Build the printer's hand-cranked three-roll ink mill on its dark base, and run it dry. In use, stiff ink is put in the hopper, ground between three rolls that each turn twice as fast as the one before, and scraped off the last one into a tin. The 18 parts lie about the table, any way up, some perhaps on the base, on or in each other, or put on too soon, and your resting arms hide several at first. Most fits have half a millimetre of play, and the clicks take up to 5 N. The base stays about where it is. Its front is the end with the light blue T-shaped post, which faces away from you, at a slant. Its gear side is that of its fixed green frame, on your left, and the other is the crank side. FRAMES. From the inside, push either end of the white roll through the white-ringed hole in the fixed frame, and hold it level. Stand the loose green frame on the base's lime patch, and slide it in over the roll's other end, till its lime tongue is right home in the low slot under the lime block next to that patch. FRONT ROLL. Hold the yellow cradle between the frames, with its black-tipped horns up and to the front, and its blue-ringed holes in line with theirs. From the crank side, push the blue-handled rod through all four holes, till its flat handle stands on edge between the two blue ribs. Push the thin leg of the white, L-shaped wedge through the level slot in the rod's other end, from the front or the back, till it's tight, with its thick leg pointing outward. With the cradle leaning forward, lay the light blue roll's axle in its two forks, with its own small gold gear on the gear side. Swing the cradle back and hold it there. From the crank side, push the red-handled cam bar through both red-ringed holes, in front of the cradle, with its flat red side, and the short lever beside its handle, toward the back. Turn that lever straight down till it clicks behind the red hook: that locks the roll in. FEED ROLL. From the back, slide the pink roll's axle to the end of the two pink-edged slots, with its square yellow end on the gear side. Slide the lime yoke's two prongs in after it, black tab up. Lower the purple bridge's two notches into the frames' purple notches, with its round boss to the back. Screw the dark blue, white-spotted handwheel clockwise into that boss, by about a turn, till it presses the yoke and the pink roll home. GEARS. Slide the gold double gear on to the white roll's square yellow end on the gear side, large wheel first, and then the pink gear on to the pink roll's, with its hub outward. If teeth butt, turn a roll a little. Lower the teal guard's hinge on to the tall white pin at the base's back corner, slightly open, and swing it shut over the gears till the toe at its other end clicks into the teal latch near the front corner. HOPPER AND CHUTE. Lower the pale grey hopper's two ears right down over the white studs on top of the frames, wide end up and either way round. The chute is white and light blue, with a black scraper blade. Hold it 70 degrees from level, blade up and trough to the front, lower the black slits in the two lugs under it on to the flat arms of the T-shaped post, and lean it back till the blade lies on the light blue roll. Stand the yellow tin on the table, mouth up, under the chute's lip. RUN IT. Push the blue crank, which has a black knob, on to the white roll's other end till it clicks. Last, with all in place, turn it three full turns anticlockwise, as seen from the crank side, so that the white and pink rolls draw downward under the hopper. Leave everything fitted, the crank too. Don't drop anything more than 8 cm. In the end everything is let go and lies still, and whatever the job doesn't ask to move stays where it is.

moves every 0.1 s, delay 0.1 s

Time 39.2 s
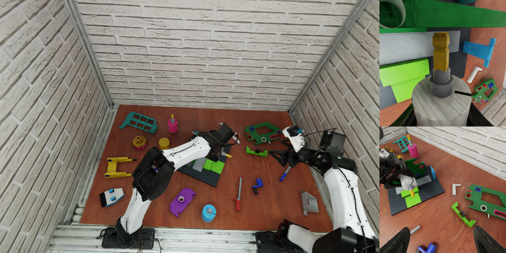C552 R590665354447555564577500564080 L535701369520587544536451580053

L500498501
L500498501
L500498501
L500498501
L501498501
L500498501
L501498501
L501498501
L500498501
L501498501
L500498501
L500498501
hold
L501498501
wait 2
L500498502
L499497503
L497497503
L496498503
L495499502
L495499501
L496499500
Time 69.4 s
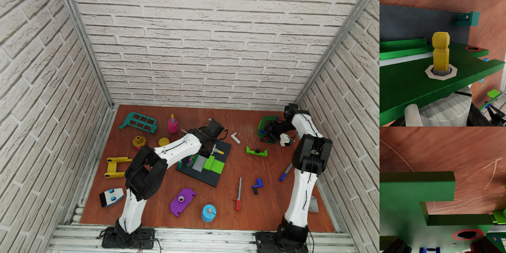C552 R606716403458588521454500411070 L526701373521587545536451579053

hold
R500503500
R500502500
R500503500
R500502500
R500503500
R500502500
R500502500
R500502500
R500492502502497500490
R500483504505495500490
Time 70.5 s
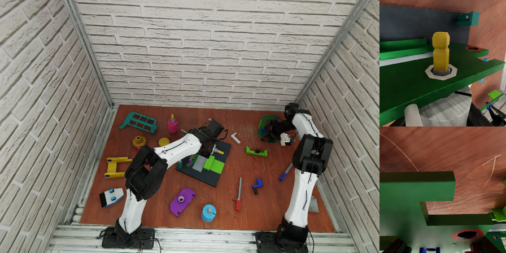C552 R606715403458588522454500411070 L526701373521587545536451579053

R497481507510490500490
R493484507514485501490
R489486506518482501490
R487486507521480501490
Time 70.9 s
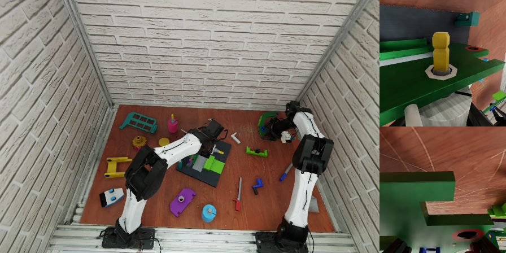C552 R605711405457587525462507408070 L526701373521587545536451579053

R486487507522480501490
R485487510524479501490
R484488510525479500490
R483488509525479500490
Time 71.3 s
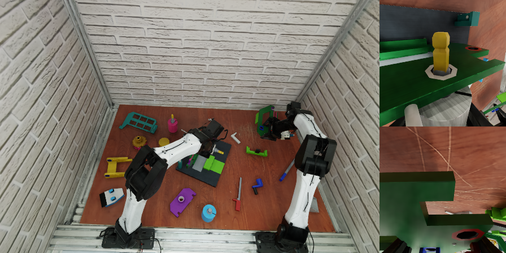C552 R602709405452582531478523405070 L526701373521587545536451579053

R482487508526479499490
R482485508527479499490
R482485507528479499490
R483484506529479498490
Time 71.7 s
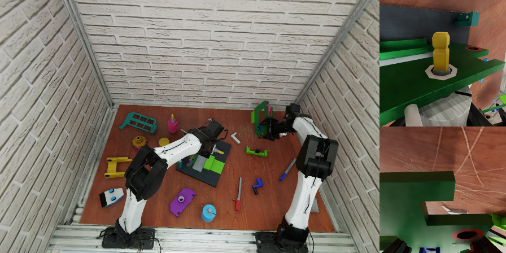C552 R598708405447576537495540409070 L526701373521587545536451579053

R483484505529479498490
R482483504529479498490
R482482504530479498490
R481482502530479498490
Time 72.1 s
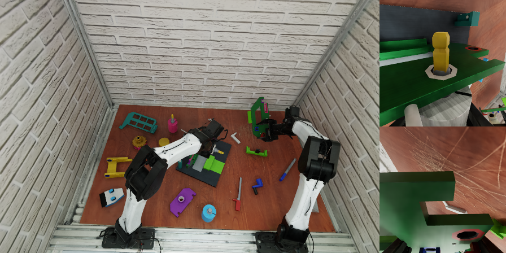C552 R595707405442570542511558419070 L526701373521587545536451579053

R481482500530479497490
R481482498531480497490
R481482497531480497490
R481482496531480497490
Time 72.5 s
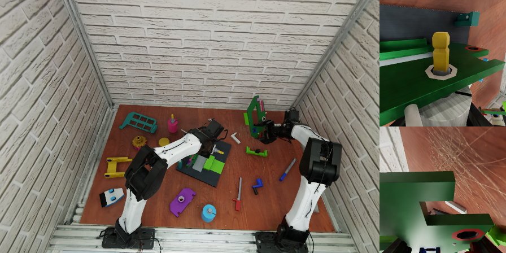C552 R591705402437563546526573436070 L526701373521587545536451579053

R482481496532480496490
R482481494532480496490
R481481492532481496490
R481481491532481496490
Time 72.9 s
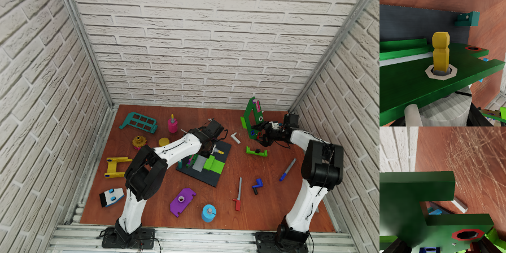C552 R587704399433556549538583459070 L526701373521587545536451579053

R482482490531482496490
R482483490530482496490
R483484490530483496490
R483484489529483497490
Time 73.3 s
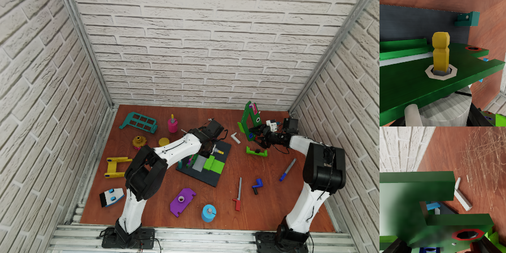C552 R583702395429549551547587483070 L526701373521587545536451579053

R483485488528484497490
R484485487527484497490
R487486491522487498490
R488487491521488498490
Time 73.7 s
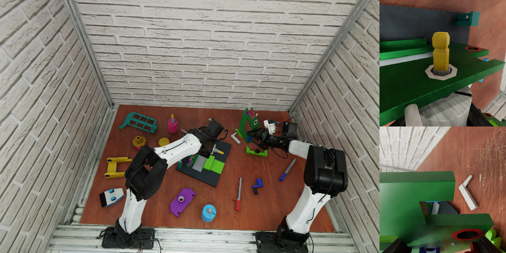C552 R580701391425542551552585506070 L526701373521587545536451579053

R488488491519489498490
R488490489518489498490
R489491491515491500490
R490491492514492500490
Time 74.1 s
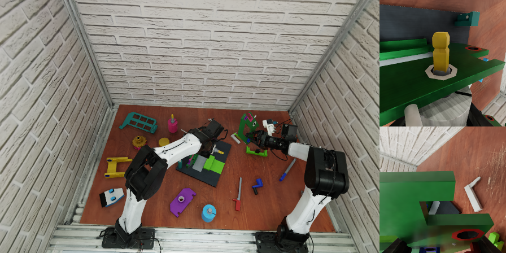C552 R578700390423539551554582519070 L526701373521587545536451579053

R490492491514492500490
R489491489515491499490
R489491489515491500490
R491491492512492500490
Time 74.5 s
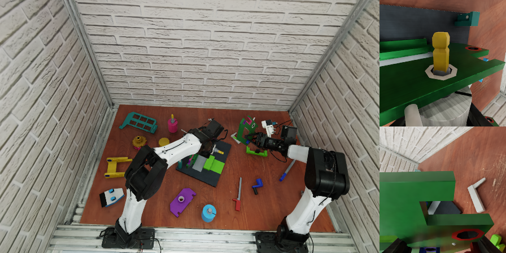C552 R576700388422537551556578529070 L526701373521587545536451579053

R493492494509493501490
R494492496507494502490
R494493496506495502490
R494493496505496503490
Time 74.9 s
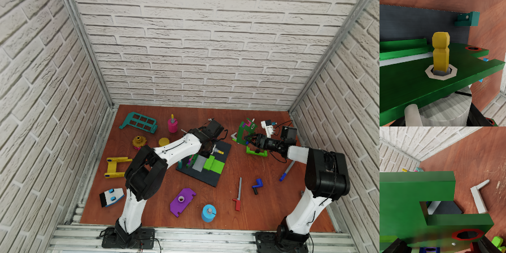C552 R576699387421536550556575534070 L526701373521587545536451579053

R494493496505496503490
R495495496504496502490
R496496497502497502490
R498498498
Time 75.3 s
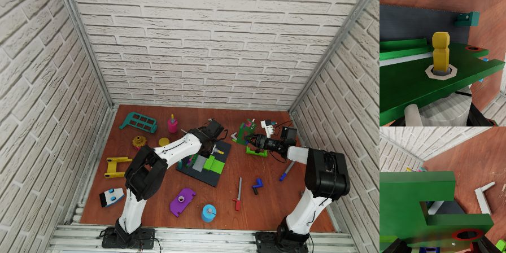C552 R575698386419532549553575539070 L526701373521587545536451579053

hold
hold
hold
R497501495505498498490
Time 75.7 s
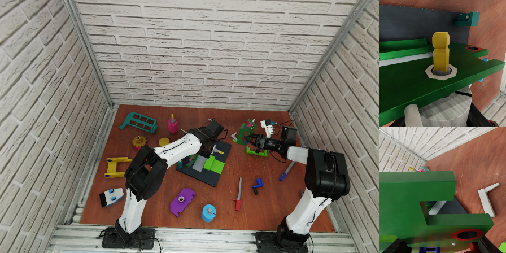C552 R574697386418531548552575541070 L526701373521587545536451579053

R494501490510496496490
R492501487515493494490
R491500487518492494490
R491499488520491493490
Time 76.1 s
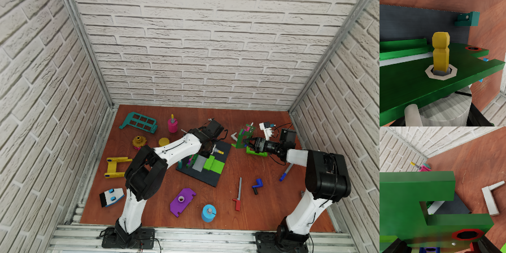C552 R572698382417530547553570549070 L526701373521587545536451579053

R491500487521491493490
R490501488522491492490
R490502488523491492490
R489505490523491491490
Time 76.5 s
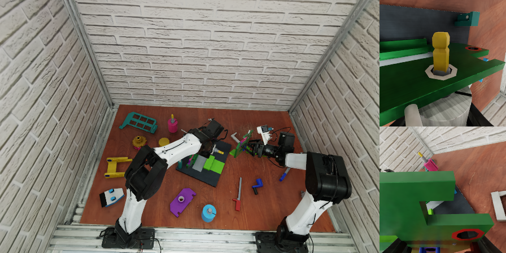C552 R569699378415527545552555565070 L526701373521587545536451579053

R489507491523492490490
R489510493523492489490
R490513494522492489490
R490516496522493489490
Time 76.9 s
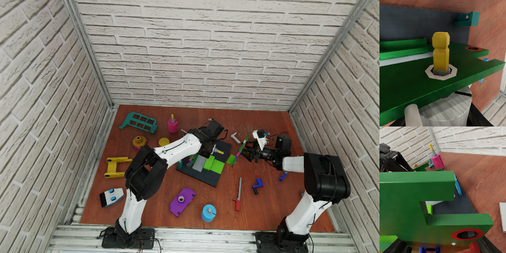C552 R565700374413525542548534581070 L526701373521587545536451579053

R489520496521493489490
R486530498518494490490
R485536501514496490490
R488536503509498492490
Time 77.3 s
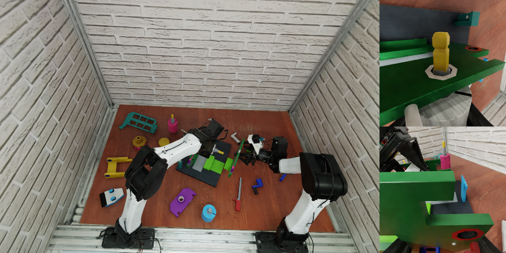C552 R561701372411523540543511590070 L526701373521587545536451579053

R491531506505501494490
R494526509502503496490
R495525510499504497490
R496524509497505498490
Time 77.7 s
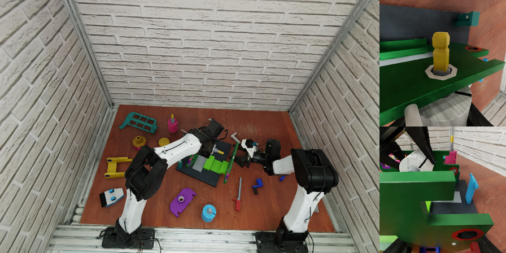C552 R555708372410523537538498593070 L526701373521587545536451579053

R499521509496505498490
R499518510495505498490
R498517510494505499490
R496517511494505499490
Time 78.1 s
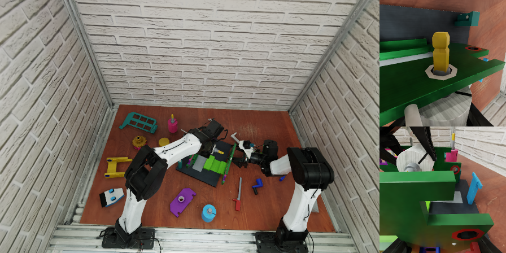C552 R553710372410523537537496593070 L526701373521587545536451579053

R495517512494505499490
R498515512494506499490
R501514511494506499490
R503514510494506499490
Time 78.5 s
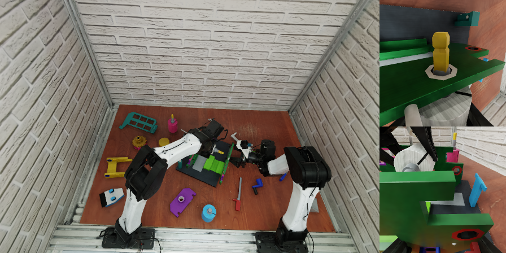C552 R551710373410523537537496593070 L526701373521587545536451579053

R504515509494506499490
R504515509494505499490
R504515508494505499490
R503513507494504499490
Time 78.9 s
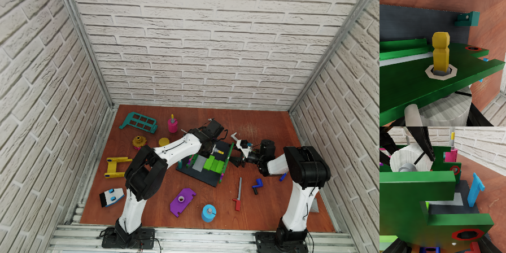C552 R551711374411523538539497592070 L526701373521587545536451579053

R503508504496503499490
R502504503498502499490
R501503501
R500502499
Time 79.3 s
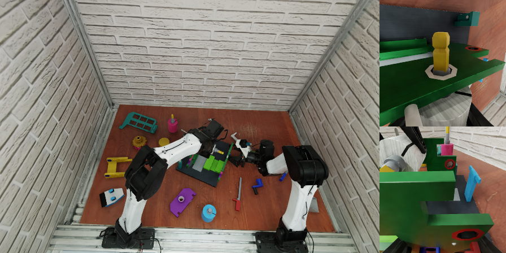C552 R552713376412525540542499591070 L526701373521587545536451579053

hold
hold
hold
hold
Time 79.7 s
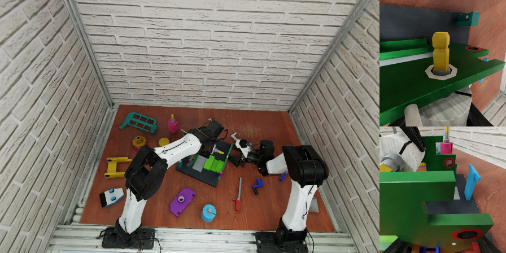C552 R552714376412526541542500591070 L526701373521587545536451579053

R497500500
R495501501
R493501501
R492500503
R492500503
R492500504500500500490
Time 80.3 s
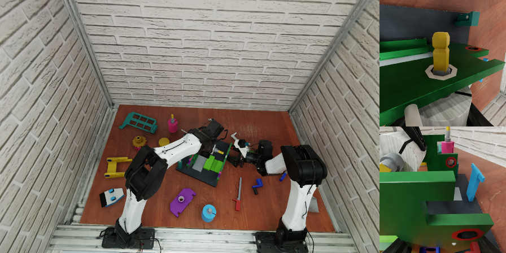C552 R550714376412526540541500591070 L526701373521587545536451579053

R494500503
R496500502
R498500501
hold
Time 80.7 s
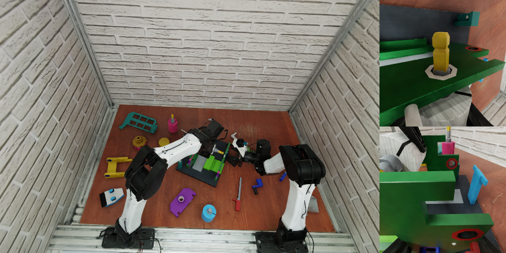C552 R549714376412526539541501591070 L526701373521587545536451579053

hold
hold
hold
hold
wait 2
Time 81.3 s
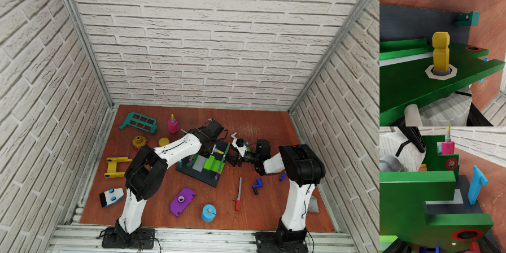C552 R548714376412526540541501591070 L526701373521587545536451579053

hold
R499500501
R497500503
R495500503
R494500503
R495500503
R495500503
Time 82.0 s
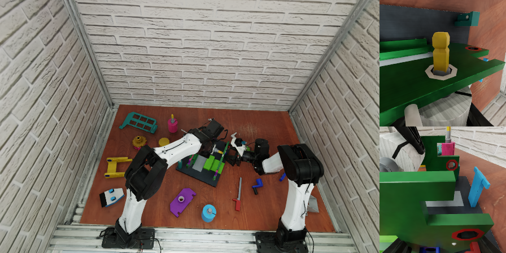C552 R547714377412526540541500591070 L526701373521587545536451579053

R495500503
R494500503
R494500503
R494500503
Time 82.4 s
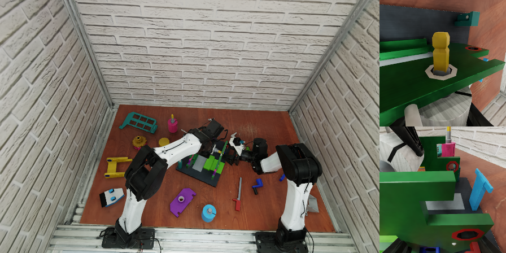C552 R545714378412526539541500591070 L526701373521587545536451579053

R497500502
hold
hold
hold
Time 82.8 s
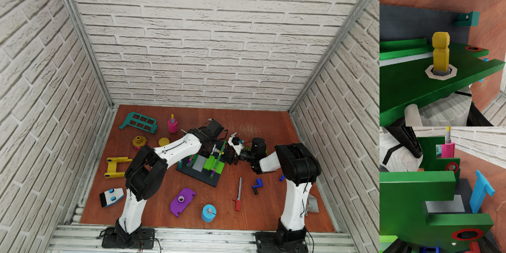C552 R544714379412526540541501591070 L526701373521587545536451579053

R496500502
R493500503501501501490
R491500504
R491500504
R494500503
R494500503
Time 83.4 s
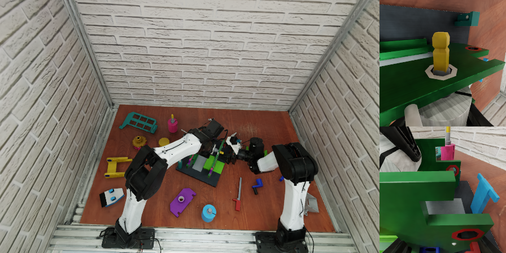C552 R541714380412525540542500591070 L526701373521587545536451579053

R494500503
R494500503
R496500502
R498500501
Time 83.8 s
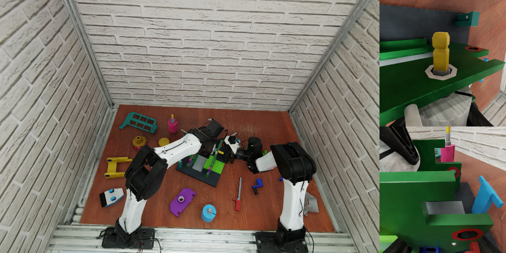C552 R540714381412525541542500591070 L526701373521587545536451579053

hold
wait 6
R499500501500501500520 L500500500500500500520
R499500501500501500520 L500500500500500500520
R512497494500500499515 L496488493500500500515
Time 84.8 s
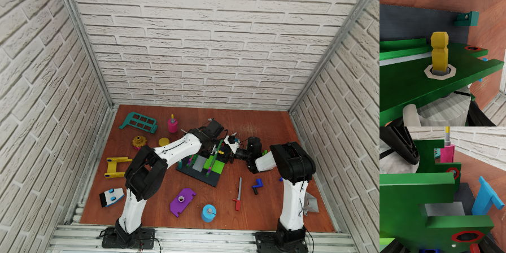C552 R538714381412525541542500591081 L526701373521587545536450579064

R529496489 L492478485
R539486484 L486463476
R542472481 L481449470
R539457484502499499500 L478447472501506506460
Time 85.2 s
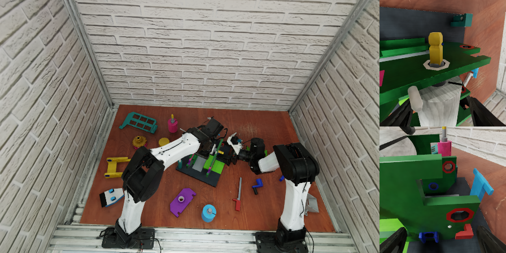C552 R545714380414527543545502589089 L525695372522586546535449578072

R537453485501500498500 L478452475502512510460
R536461486498502497500 L481468482503516513478
R536470486495504496500 L482481487503517516500
R532479487493504496500 L484489491502516516500
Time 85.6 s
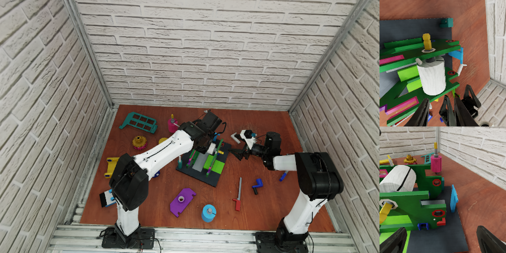C552 R557698380417527549550497587089 L521680367524584548544446572032

R532478487493505496500 L486489494503516515500
R534473487494506495500 L486488496504516514500
R533472487495507495500 L487490496504515514500
R533471484495508494500 L486489498505515514500
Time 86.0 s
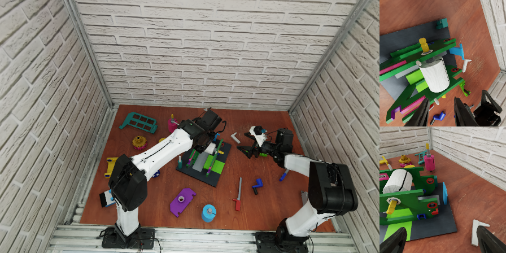C552 R566690378422532553556500583089 L520678366523585547560450562032

R533474480494509494500 L486486500506516514500
R532477478493508494500 L486486501506515513500
R531477474493508494500 L485486501506515513500
R530477470493508494500 L485486501506515514500
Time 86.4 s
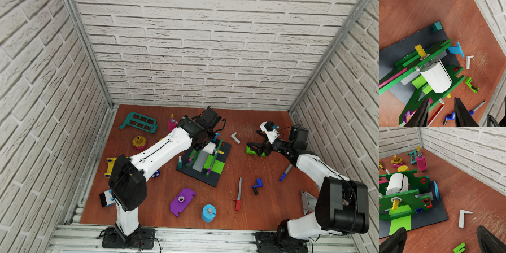C552 R576680375429538559564499577089 L519676367522585547574453549032

R527479467493508494500 L486486501506514513500
R524478463493508494500 L486485501506514513500
R521480461492507494500 L486487501506514513500
R519483460492507495500 L486488500505514513500
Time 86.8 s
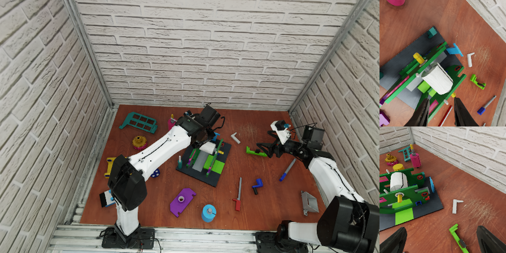C552 R584672368438545564571499570089 L518673368522585549584458535032

R514489468493505496500 L487489500504510511500
R510494469494503497500 L488489500504510511500
R508496472494502497500 L488490500504510511500
R508494472496503498500 L487491500504510511500
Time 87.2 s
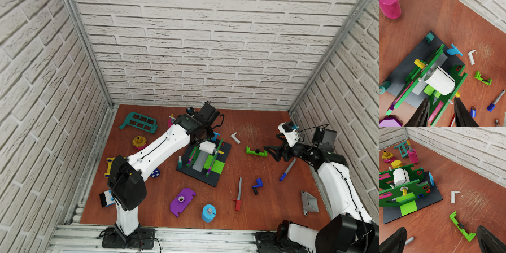C552 R588668361443551565575500566089 L517671369521584550590464523032

R506491475497502498500 L487493501503509510500
R504492479 L488493500503507509500
R502495485 L489491501504509510500
R501498489 L488490501505511512500
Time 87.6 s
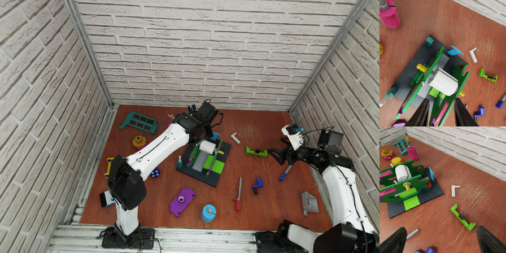C552 R590666356446554565577501563089 L516670370520584550594469514032

R500498490 L488490502505512512500
R501497491 L487490503505513513500
R501496492 L487490503505514514500
R500496493 L488490502504513514500
